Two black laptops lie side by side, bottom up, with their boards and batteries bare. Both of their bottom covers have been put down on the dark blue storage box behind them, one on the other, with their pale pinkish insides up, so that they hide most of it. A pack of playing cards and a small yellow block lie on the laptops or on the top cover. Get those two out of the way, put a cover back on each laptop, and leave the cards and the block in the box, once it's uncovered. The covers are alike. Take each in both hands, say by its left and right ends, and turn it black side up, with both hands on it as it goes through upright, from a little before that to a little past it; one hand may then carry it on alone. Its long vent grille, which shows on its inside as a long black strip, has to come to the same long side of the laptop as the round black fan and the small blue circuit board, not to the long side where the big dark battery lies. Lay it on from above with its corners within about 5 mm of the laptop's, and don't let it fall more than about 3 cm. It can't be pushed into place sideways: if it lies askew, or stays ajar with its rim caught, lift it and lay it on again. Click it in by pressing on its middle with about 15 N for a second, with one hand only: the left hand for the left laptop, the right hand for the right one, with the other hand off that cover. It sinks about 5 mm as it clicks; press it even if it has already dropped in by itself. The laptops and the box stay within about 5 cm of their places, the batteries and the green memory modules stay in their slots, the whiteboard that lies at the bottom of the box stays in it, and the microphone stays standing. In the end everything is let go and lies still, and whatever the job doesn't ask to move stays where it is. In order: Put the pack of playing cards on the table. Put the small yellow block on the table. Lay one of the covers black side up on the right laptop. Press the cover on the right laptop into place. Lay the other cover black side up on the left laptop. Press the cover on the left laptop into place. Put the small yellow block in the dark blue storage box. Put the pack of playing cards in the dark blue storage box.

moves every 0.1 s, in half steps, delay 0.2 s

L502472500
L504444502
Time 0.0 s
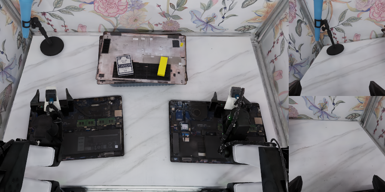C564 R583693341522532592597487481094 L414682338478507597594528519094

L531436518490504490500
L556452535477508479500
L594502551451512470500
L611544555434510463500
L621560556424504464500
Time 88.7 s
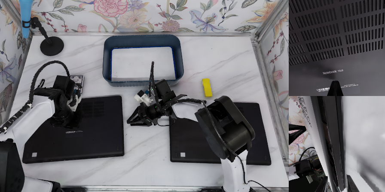C564 R486707315415545471548588496024 L430700313500600499599499485000

R497428514515494517500 L500518496
R491430514517494519500 L500520496
R489428515519494519500 L498524496
R487426517519494521500 L498524496
R487428517519494521500 L498522496
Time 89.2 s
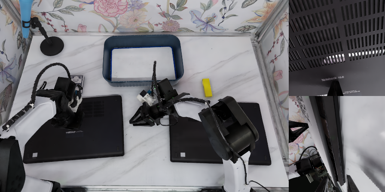C564 R488707315416546471549587494024 L430702313501600499599499485000

R489436517517496519500 L498516496
R491456514513496513500 L498516496
R496480508508498506500 L498516496
R498498504 L498516496
R500504500 L498516496
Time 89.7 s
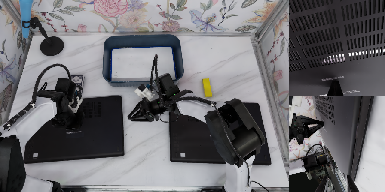C564 R486697317413540472541591503024 L430703313500600499599499485000

R500506500 L498516496
R500506500 L498516496
R500506500 L498516496
R500506500 L498516496
R500506500 L498516496
R500506500 L498516496
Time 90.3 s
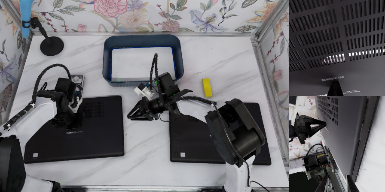C564 R486697318413540472541591504024 L430703313500600499599499485000

R500506500 L498516496
R500506500 L498516496
R500506500 L498516496
R500506500 L498516496
R500506500 L498516496
R500504500 L498516496
R500504500 L498516496
R500504500 L498516496
R500504500 L498516496
R500504500 L498516496
R500504500 L498516496
R500504500 L498516496
R500504498 L498516496
L498516496
L498518496
L498518496
L498518496
L498518496
L498528496
L498530496
L498532496
L498532496
L498532496
L498532496
L498532496
L498532496
L498532496
L498532496
L498532496
L498532496
L498532496
L498534496
L498534496
L498532496
L500500500
hold
L500500500
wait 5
R510464504502502498500 L500474500
R518430509506504496500 L500450500
R561430529523516487510 L500424504502500500507
R600428553545526480510 L498408504504500500507
R635446571560534469515 L491414524514496499529
R655476570560536457510 L486424543522494499527
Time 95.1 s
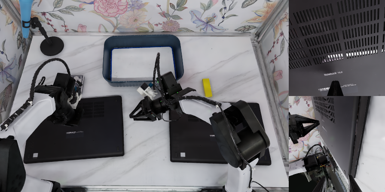C564 R493692320414546480546589505033 L431695316501600501599499485003

R659498566557534445514 L481448569530492497540
R663504566555532439510 L476464589536490498533
R667508566551530432510 L473480605542490498540
R671510568548528428505 L476490621546490498526
R671520566542526424500 L476502627548490498521
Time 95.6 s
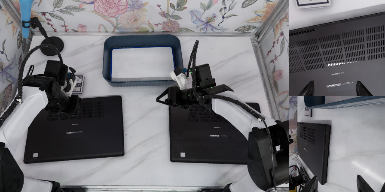C564 R523691335431570520572567517054 L429687327502599517599500489071

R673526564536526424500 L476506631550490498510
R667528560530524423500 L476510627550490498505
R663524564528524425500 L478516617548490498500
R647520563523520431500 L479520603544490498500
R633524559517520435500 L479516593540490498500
